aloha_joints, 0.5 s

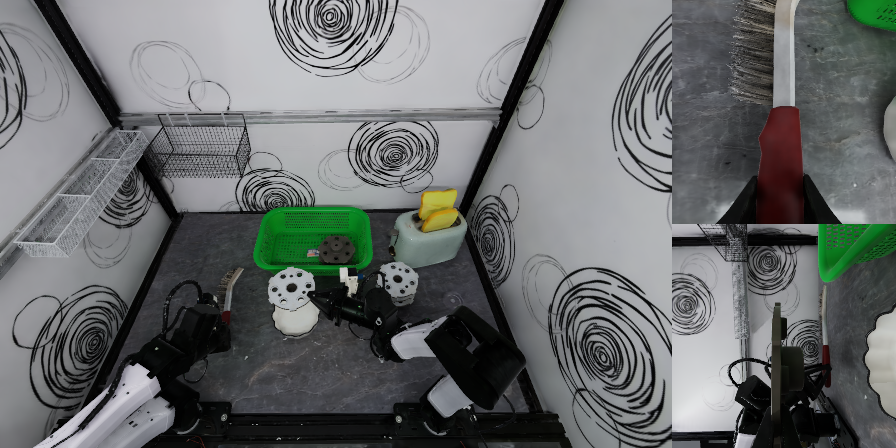R joints 39 86 20 66 -30 92, 240 1 182, 36 93 0, -2 1 -100, 6. L joints -26 36 20 -39 -13 -31, 193 254 68, 60 -4 -80, 11 -98 13, 31. Camera -148 -69 882, 67 1 -74, 0 -100 -1
[-0.459, 0.632, 0.346, -0.674, -0.229, -0.535, 0.34, 0.677, 1.502, 0.355, 1.156, -0.517, 1.603, 0.06]

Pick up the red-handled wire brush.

[-0.313, 0.381, 0.495, -0.634, 0.257, -0.791, 0.00, 0.677, 1.502, 0.355, 1.156, -0.517, 1.603, 0.00]
